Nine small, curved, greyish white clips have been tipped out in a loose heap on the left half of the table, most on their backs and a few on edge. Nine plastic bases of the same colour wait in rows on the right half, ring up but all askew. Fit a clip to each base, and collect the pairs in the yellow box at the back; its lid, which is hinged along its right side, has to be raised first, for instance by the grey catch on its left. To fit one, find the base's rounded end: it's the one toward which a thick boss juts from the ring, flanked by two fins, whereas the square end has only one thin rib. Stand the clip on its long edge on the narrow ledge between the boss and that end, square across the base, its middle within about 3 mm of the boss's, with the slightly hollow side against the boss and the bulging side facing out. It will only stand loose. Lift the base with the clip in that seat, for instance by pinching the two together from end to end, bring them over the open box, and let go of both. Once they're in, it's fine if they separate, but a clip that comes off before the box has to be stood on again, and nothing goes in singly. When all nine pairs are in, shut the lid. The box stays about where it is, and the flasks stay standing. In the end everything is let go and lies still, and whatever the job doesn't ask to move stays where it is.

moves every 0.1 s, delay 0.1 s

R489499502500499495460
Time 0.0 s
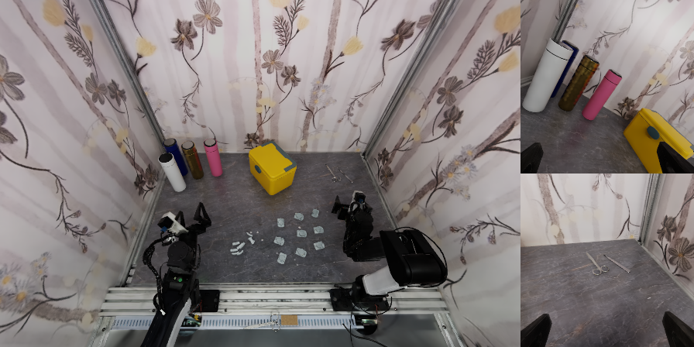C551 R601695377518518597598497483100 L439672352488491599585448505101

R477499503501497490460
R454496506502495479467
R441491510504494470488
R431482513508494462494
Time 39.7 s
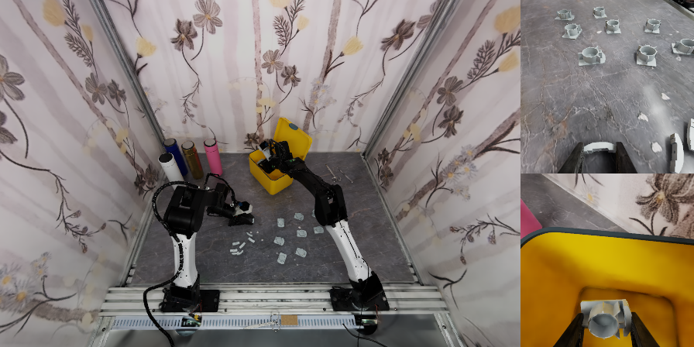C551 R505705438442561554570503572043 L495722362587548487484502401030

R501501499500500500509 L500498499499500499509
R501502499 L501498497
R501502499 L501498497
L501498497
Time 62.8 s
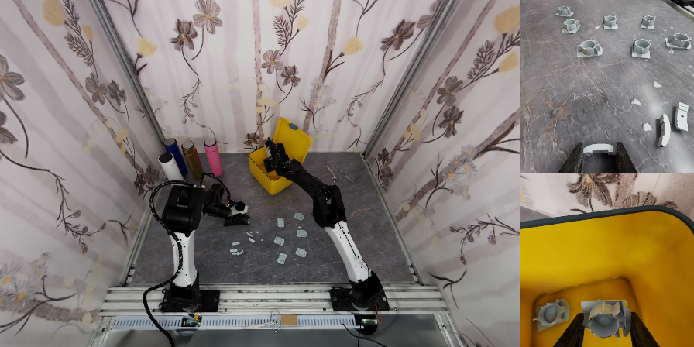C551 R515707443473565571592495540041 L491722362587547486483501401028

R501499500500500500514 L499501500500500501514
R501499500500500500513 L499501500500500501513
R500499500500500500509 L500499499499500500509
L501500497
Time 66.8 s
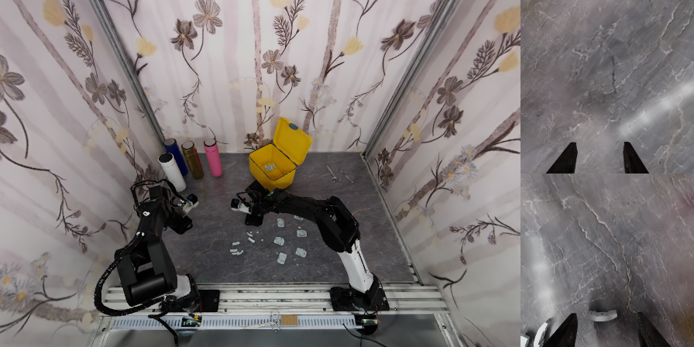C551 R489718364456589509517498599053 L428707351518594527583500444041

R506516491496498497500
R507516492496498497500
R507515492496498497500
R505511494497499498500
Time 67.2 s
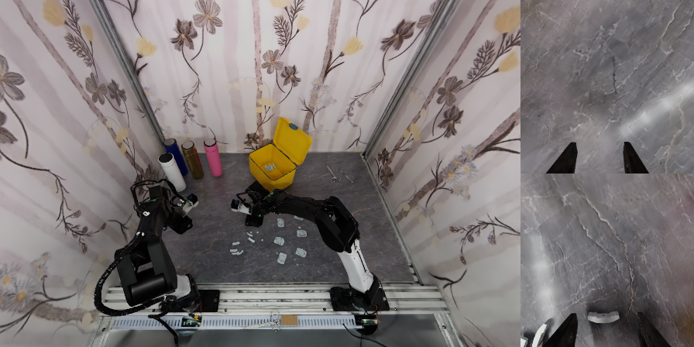C551 R490720363457590508516499599053 L428707351518594528583501444041

R502504496
hold
hold
hold
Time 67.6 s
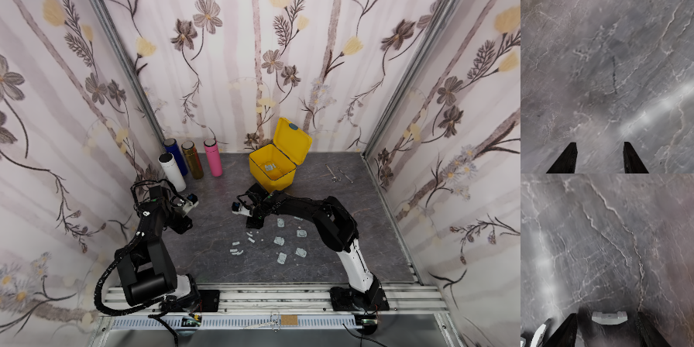C551 R491722362457590506515501599053 L428708351518594527583500444041

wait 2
R500499500500500500470
R500499500500500500470
R500499500500500500483
R500499500500500500495
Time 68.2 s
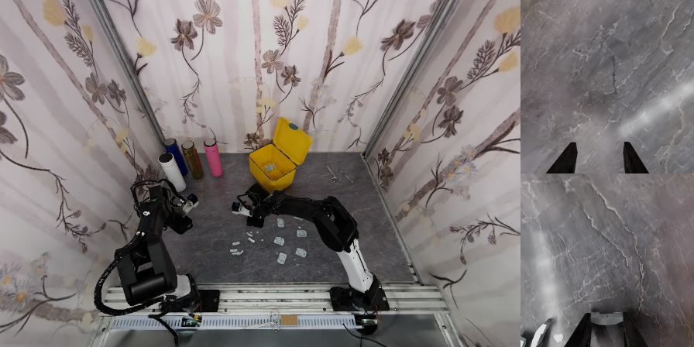C551 R491722362458590505515501599028 L428708351518594527583500444041

R500499500500500500495
R500499500500500500495
R500499500500500500505
hold
R501488500 L511501497496496501500
R501478500 L521502495493492501500
R514469501500509500500 L541504489484482503500
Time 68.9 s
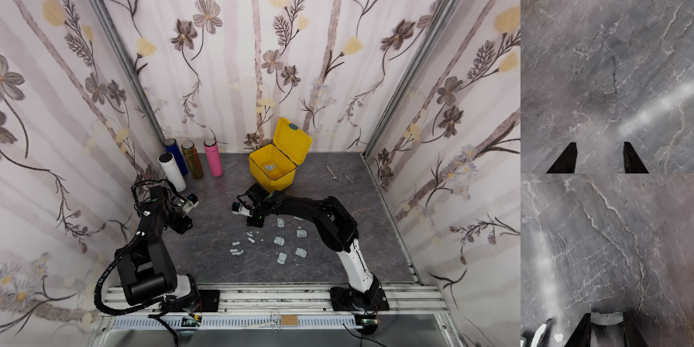C551 R491722362458591505515502599028 L429708351518595526583500445041

R525459502501519501500 L553505482478473504500
R544456504503533502500 L561505476472464505500
R559460507503545502500 L560504475470457507500
R567468511503553502500 L559503476468453509500
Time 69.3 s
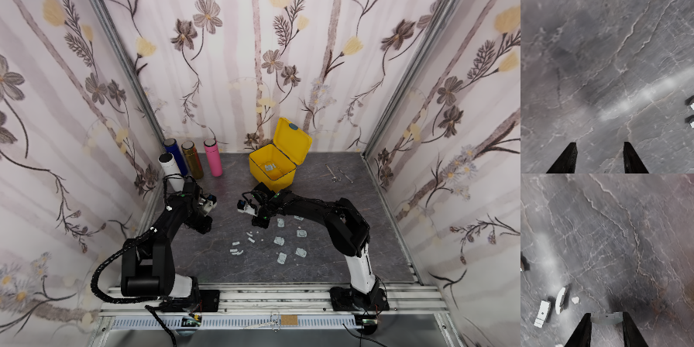C551 R500714358461592509530503595028 L449710347512599508590492458041

R568473515504556503500 L560503474468451510500
R567477515505558503500 L554502473470454510500
R568480515506559503500 L549501473472457509500
R569488515506559502500 L534504478478466507500
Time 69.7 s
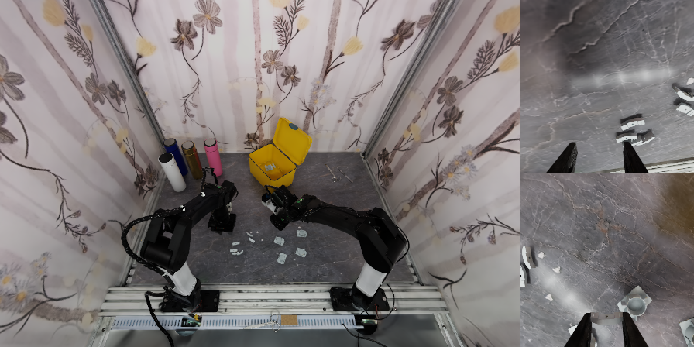C551 R522709357472593526572503569028 L471713342507598482600492495041

R571497514506559502500 L524508482483474505500
R574504512505560501500 L510511487489483504500
R576507510505560501500 L504512491493490503500
R569505510506555500500 L501507494496494502500
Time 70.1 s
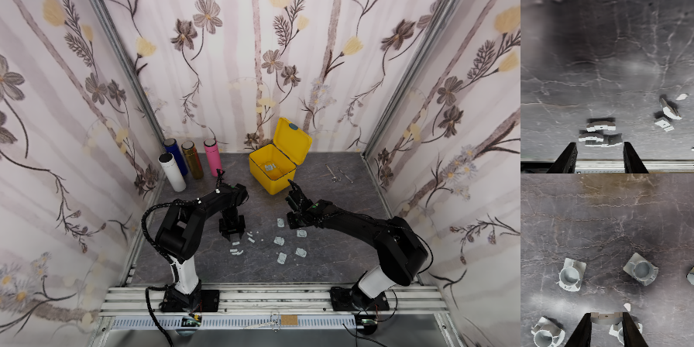C551 R544710358491593536598501521028 L478717339509595469598497520041

R564504509506550500500 L500505494497497502500
R548505510506538500500 L499502493497498501500
R536507512506528500500 L499501493497499501500
R522509514506517499500 L498501492496499501500
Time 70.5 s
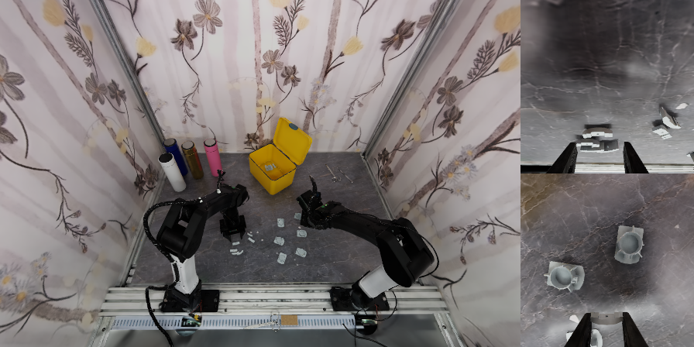C551 R561714359508593537597501477028 L479718339510595469597498523041

R513512517506510499500 L498500493496499502500
R510512519505506499500 L498500493497500502500
R510509519505504499500 L498500493497500502500
R509503520506503499500 L498499494
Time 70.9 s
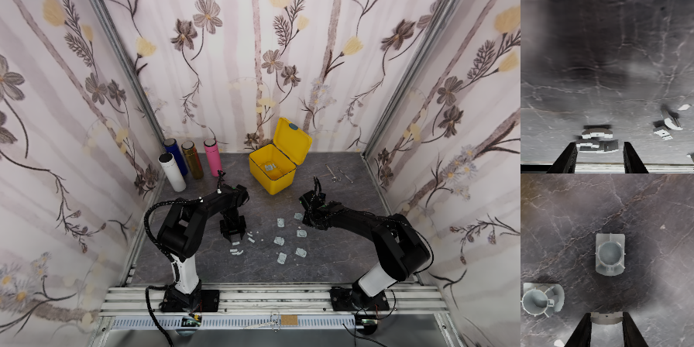C551 R564719362511593536595501468028 L479719339509594468597498524041

R507502519505502499500 L498499496
R506502518504501498500 L498499498
R506502518504501498500
R504498516504501499500
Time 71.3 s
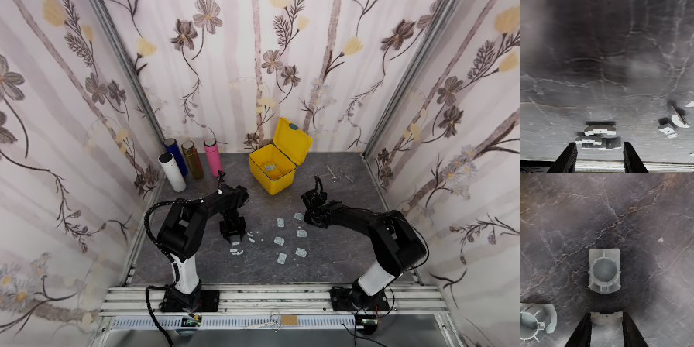C551 R567721365512592537594501467028 L479719337508594467597500524041

R501494516505501499500
R500493514505501500500
R499493514505501500500
R500494513505501499500
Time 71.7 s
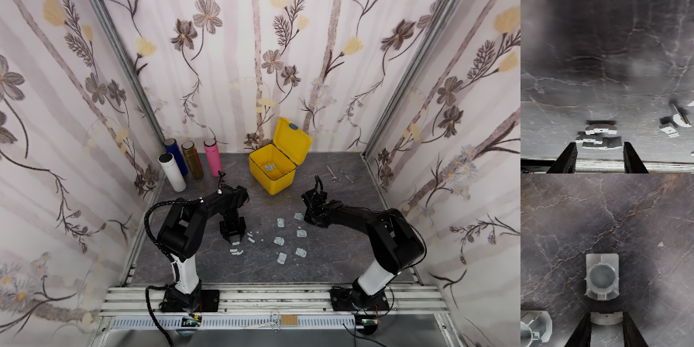C551 R567722365512592536594501467028 L479718337508594466597500524041

R500494512505501499500
R501494511505501499500
R502495508504501499500
R503497505
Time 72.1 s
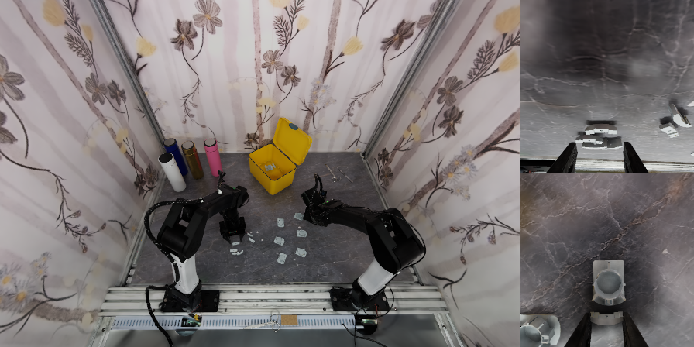C551 R566721368512591539594502467028 L479718337508594466597500524041

R502498503
hold
hold
hold
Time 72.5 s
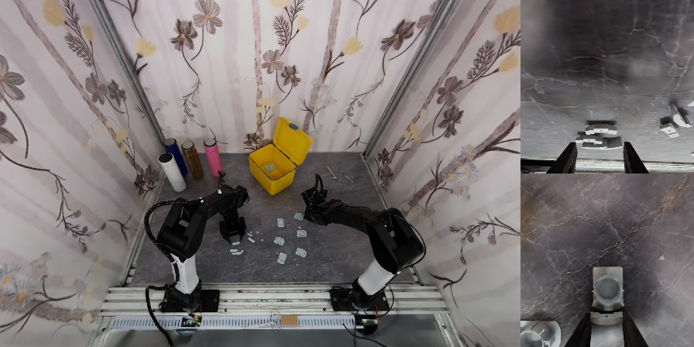C551 R567720369513590541594502466028 L479718337508594466597500524041

hold
R500501500 L500505501
R501501502 L500510501
R501502502 L500513501
R502503503 L500515501
R501503502500501500500 L501511502
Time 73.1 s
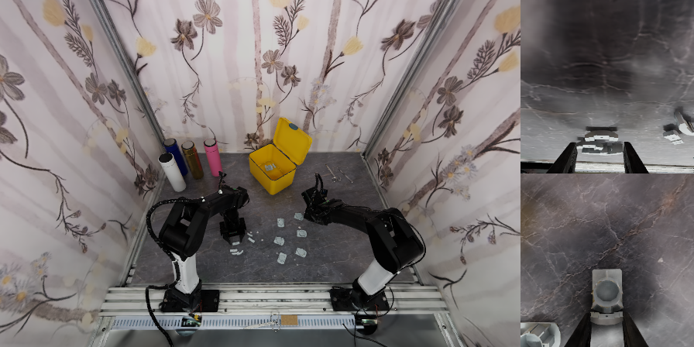C551 R567720369513590541594502466028 L478721337508593465597501524041

R501503502 L501507502
R500502501 L501504503
R500502501 L501503502
L501503501
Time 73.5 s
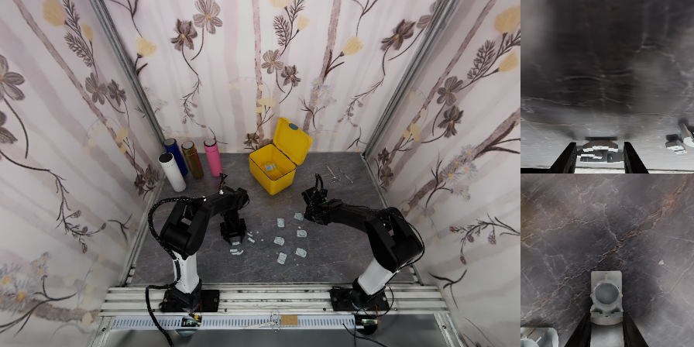C551 R568721370513590541594502466028 L479722337508594466597500524041

L501503500
L500503500
hold
hold
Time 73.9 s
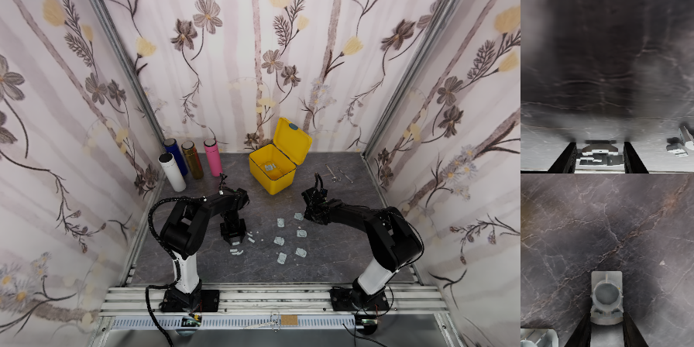C551 R568721370513590541594502466028 L479723337508594466597500524041

hold
hold
hold
hold
R500500500500500500538
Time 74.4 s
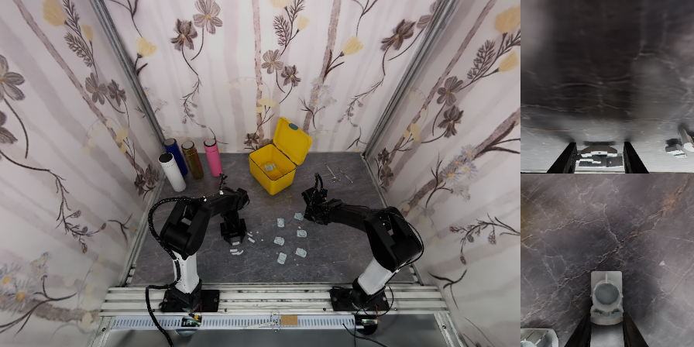C551 R568721370513590541594502466028 L479723338509594466597500524041

R500500500500500500538
R500500500500500500523
hold
hold
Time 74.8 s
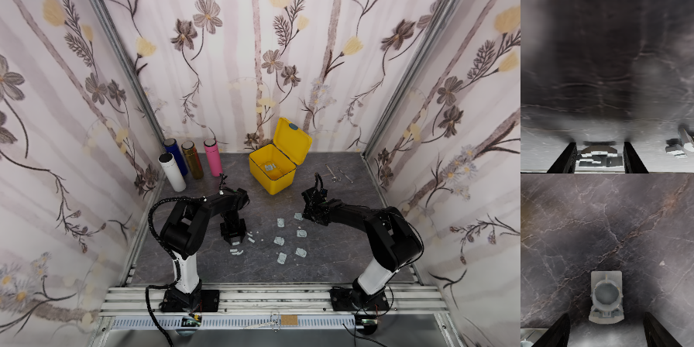C551 R568721370513590541594502466065 L479723338509594466597500524041

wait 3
R500491500
R500482500
R501479500498492499500
R501480499496483499500
R502485499493464497500
R499491499491446496500
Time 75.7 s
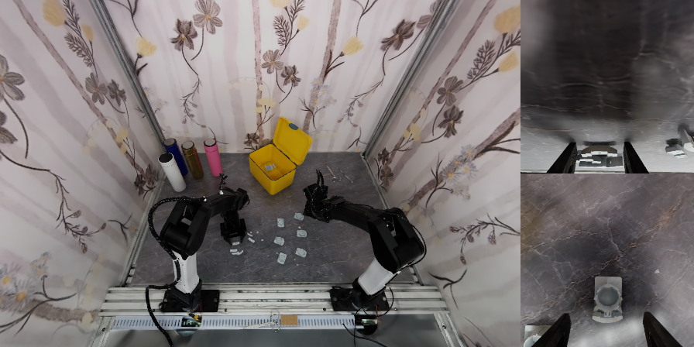C551 R569717372512591541596500472065 L479723338509594466597500524041

R496494500489432495500
R493495499488423495500
R489495499488419496500
R488500496487417496500
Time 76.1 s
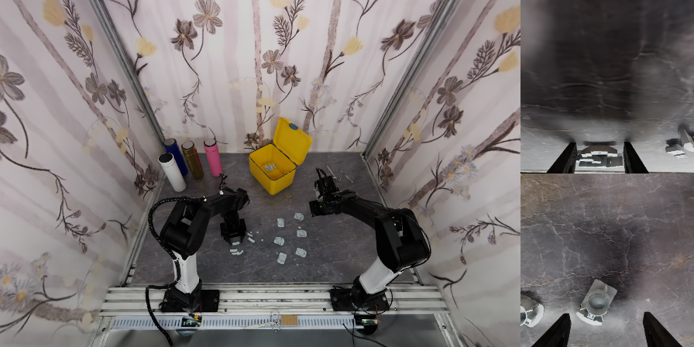C551 R572715374499594535598495517065 L479723338509594466597500524041

R489506489486425496500
R490506484487433497500
R491504481489448499500
R492502481490460501500
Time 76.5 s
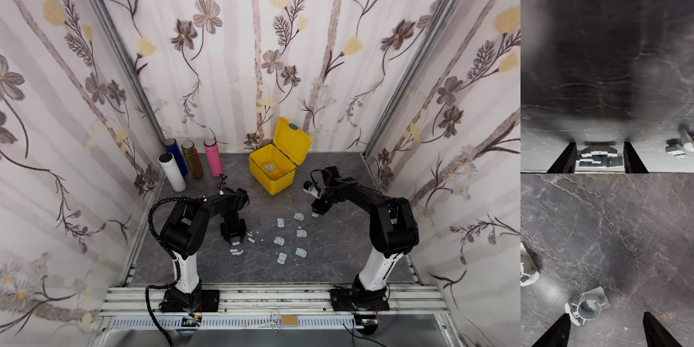C551 R572715379487597520565493576065 L479723338509594466597500524041

R492501481492474502500
R493501483493484503500
R493501484494490504500
R493501487494493504500
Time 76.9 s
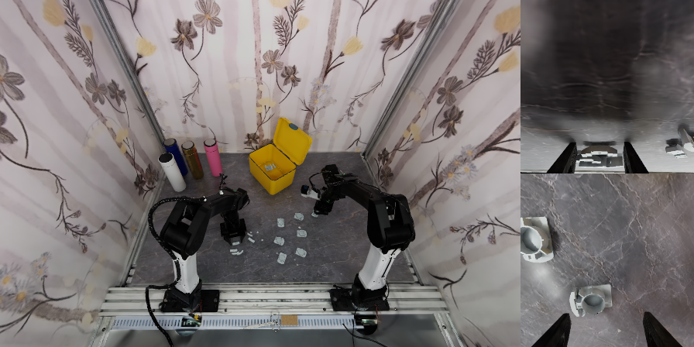C551 R571715378485598512540495592065 L479723338509594466597500524041

R493501488495495504500
R493501489495496504500
R494501491496497504500
R496501493497498503500
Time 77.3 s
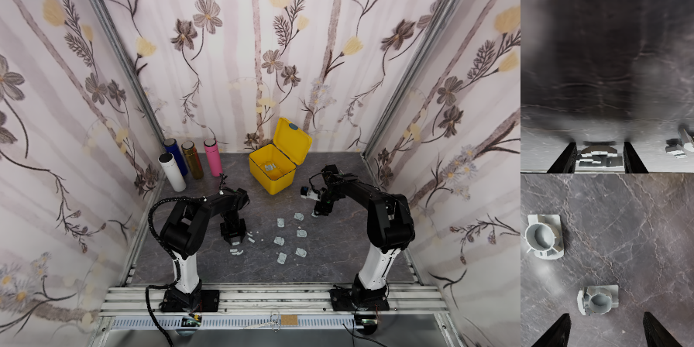C551 R570715376483598509536498593065 L479723338509594466597500524041

R497501496
R499501498
hold
hold
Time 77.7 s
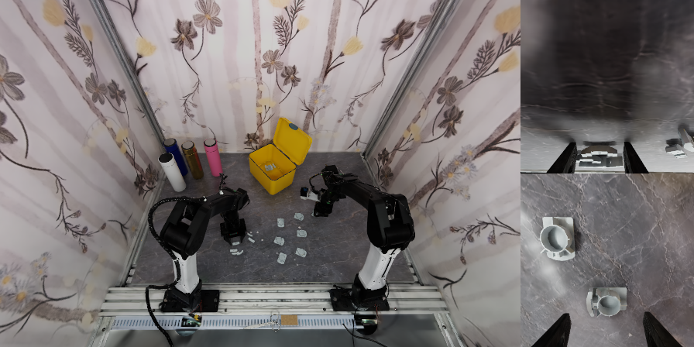C551 R569715375481598506535501594065 L479723338509594466597500524041

hold
R501505501
R501509501
R500513501
R500515500501501499500
R500516500
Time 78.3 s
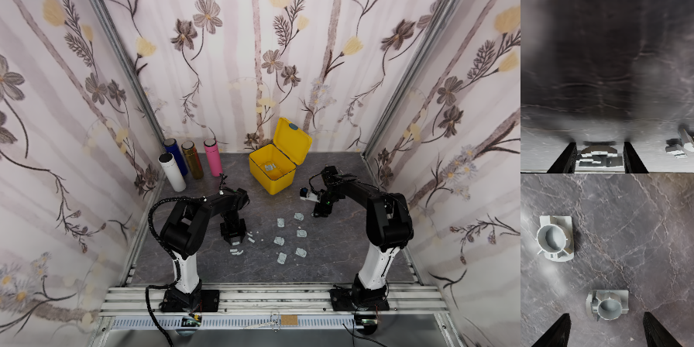C551 R569717374481598505535502594065 L479723338509594466597500524041

R500516500
R500512501
R499507501
R499504501
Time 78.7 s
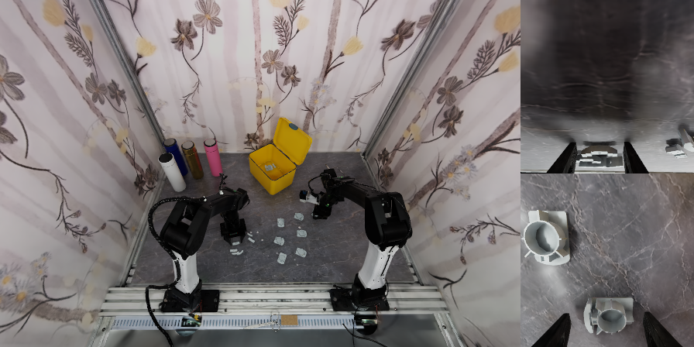C551 R569721374481598505535502594065 L479723338509594466597500524041

R499503501
R500503500
R500503500
R501503499
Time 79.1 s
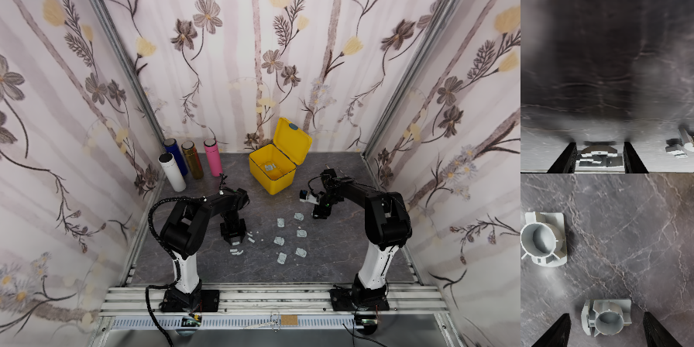C551 R569721375481598506535501594065 L479723338509594466597500524041

R501502499
hold
hold
hold
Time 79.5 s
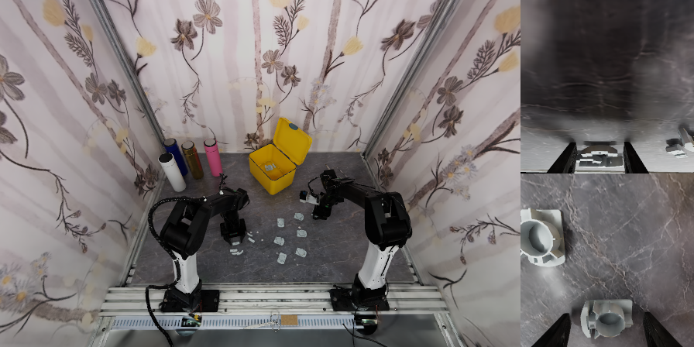C551 R570722374481598506536501593065 L479723337508594466597500524041

hold
hold
R500500500499500500470 L500500500500500500482
R500500500499500500470 L500500500500501500482
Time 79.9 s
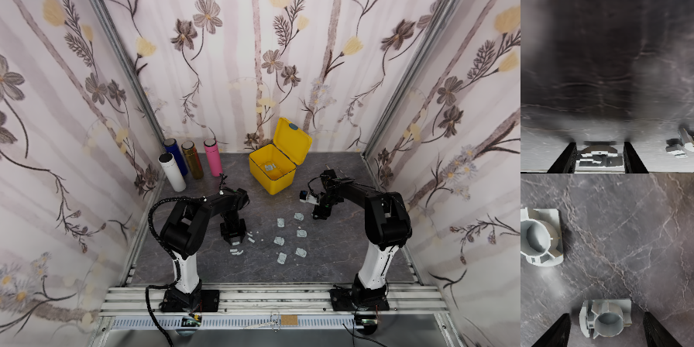C551 R570722375482598506536500593059 L479723337508594466597500524037

R499500500499500500483 L500500500500501500490
R499500500500500500495
R499500501500500500495
R499500501500500500495
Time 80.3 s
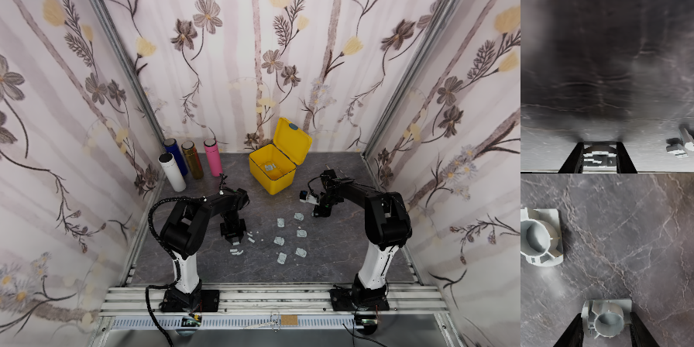C551 R570722374482598506536501593041 L479723337508594466597500523028

R499500500500500500505 L500500501501500500506
R499499501
R499489500 L501490500
R498478500 L501481500500499500500
R491465506502501503500 L502473503504505499500
R484454512504503505500 L504466508510511497500
R469443525509508511500 L508469515520523494500
R455436534512512516500 L510476518527532492500
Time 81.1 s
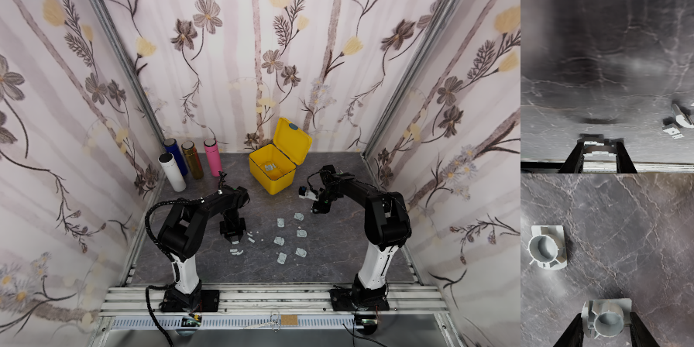C551 R567715378481598507538500593041 L479718337507595468598499517028

R446431541515515520500 L511483522532538491500
R442428544516516523500 L510489525534541491500
R442428547516518523500 L512489530536542490500
R443429551517519524500 L515488534538544490500
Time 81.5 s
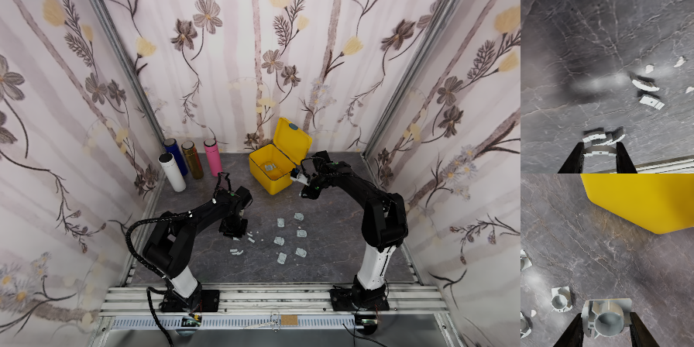C551 R552698389468592523549495587041 L480713339507599490598491480028

R442445560515517521500 L517487537538544487500
R441463567512514518500 L519485539538544485500
R443479572510512514500 L521488540534544478500
R447486571509512512500 L522489541530544471500
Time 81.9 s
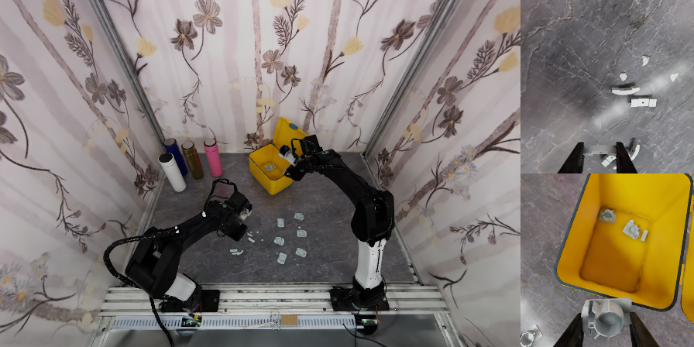C551 R532683407457581541562493579041 L481713343518598513580493440028

R459500558508510509500 L524490541526545466500
R470512546506508507500 L528489537524547463500
R481529532504505504500 L531490533523549461500
R484537530505504503500 L530490528522550460500
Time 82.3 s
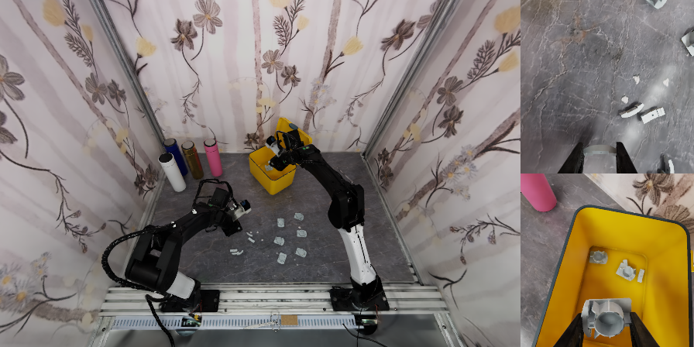C551 R518688423455576547568495574041 L482716352548586514551486415028

R484537528506502503500 L529484529523549459500
R483534528507502503500 L527479530525547458500
R485523525507501503500 L522486521522538464500
R487510523508501504500 L517497509517529470500
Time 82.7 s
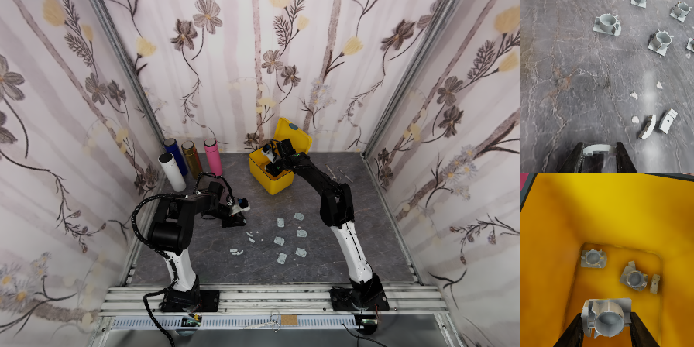C551 R515706428456578545569497572041 L487719361576565496505488401028

R491492519509501504500 L512502500511518479500
R493481517510501504500 L508502501508510485500
R494478515509501504500 L505499504507505489500
R495480513508501504500 L503502506505502492500
